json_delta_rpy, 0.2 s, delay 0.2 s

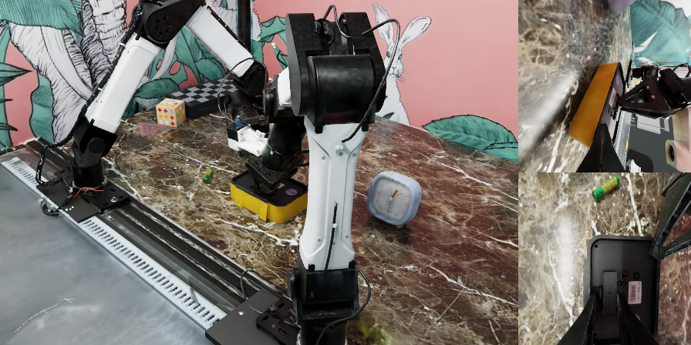R 202 -9 51, 8 41 -91, 100 2 10, 26. L 270 61 49, -43 -80 -43, -32 -31 90, 0. Camera -406 -567 579, 62 59 -51, 69 -73 0

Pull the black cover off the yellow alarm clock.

{"right": {"rotation": {"roll": -0.2, "pitch": 0.1, "yaw": 0.1}, "grip": 0.18}}
